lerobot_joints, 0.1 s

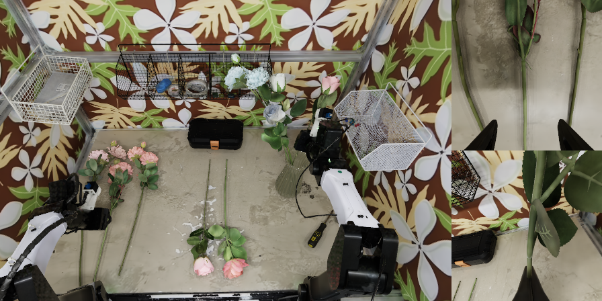R joints -7 87 68 -5 -6 12, 478 -338 260, 90 0 -43, -11 -96 -24, 1. L joints 19 72 43 -42 10 17, 255 361 88, 36 -5 -93, -2 -100 5, 63. Camera -97 -56 899, 62 -1 -78, -2 -100 0
{"right_j1.pos": -7.3, "right_j2.pos": 87.3, "right_j3.pos": 67.8, "right_j4.pos": -4.7, "right_j5.pos": -5.5, "right_j6.pos": 12.2, "right_grip.pos": 1, "left_j1.pos": 18.5, "left_j2.pos": 71.8, "left_j3.pos": 43.2, "left_j4.pos": -42.0, "left_j5.pos": 9.7, "left_j6.pos": 17.4, "left_grip.pos": 67}

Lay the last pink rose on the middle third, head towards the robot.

{"right_j1.pos": -9.0, "right_j2.pos": 88.8, "right_j3.pos": 76.0, "right_j4.pos": -12.3, "right_j5.pos": -7.9, "right_j6.pos": 12.5, "right_grip.pos": 0, "left_j1.pos": 16.0, "left_j2.pos": 69.7, "left_j3.pos": 46.0, "left_j4.pos": -48.8, "left_j5.pos": 11.0, "left_j6.pos": 15.4, "left_grip.pos": 68}
